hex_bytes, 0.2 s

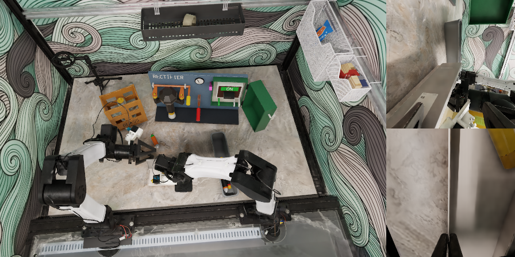R -50 966 241, -5 100 1, -3 -1 100, 2. L -177 887 342, 96 28 5, 28 -96 0, 71. Camera 992, -1 89 46, 100 1 0

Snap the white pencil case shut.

8008007FB800800800FFF7A781E80586280B7F53EF
